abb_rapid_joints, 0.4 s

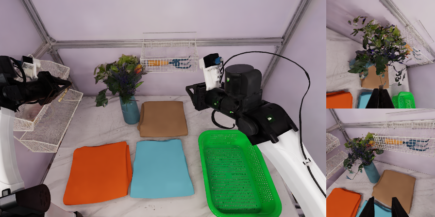R joints 27 81 102 -40 -6 10, 358 -95 437, 78 53 -34, 49 -85 -20, 21. L joints 20 92 121 -64 40 -26, 397 339 425, 81 -38 -46, 5 -72 69, 5. Camera -51 -23 807, 66 4 -75, 2 -100 -3
T_ROB_R: MoveAbsJ [26.9,80.7,101.6,-40.1,-6.4,10.0], vmax, fine, tool0;
T_ROB_R: g_MoveTo 20.5;
T_ROB_L: MoveAbsJ [20.3,91.8,120.7,-64.1,40.0,-26.1], vmax, fine, tool0;
T_ROB_L: g_MoveTo 5.3;

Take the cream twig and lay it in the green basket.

T_ROB_R: MoveAbsJ [29.5,82.7,104.3,-46.8,-10.4,25.2], vmax, fine, tool0;
T_ROB_R: g_MoveTo 20.8;
T_ROB_L: MoveAbsJ [12.1,84.7,108.0,-53.5,47.0,-40.3], vmax, fine, tool0;
T_ROB_L: g_MoveTo 0.0;
